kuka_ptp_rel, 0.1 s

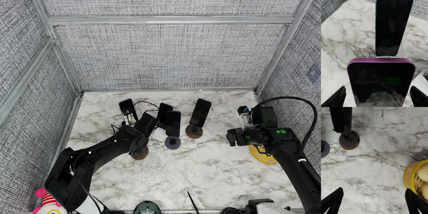R joints 4 64 57 -50 -4 -5, 288 -275 197, 55 10 -83, 17 -98 0, 92. L joints -35 89 58 -31 -41 -51, 353 193 146, 67 33 -66, 45 -89 1, 92. Camera -140 57 896, 64 0 -77, -1 -100 -1

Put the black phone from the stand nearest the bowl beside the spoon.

L: PTP_REL {A1 -0.07, A2 -0.01, A3 0.00, A4 0.00, A5 -0.02, A6 -0.06}
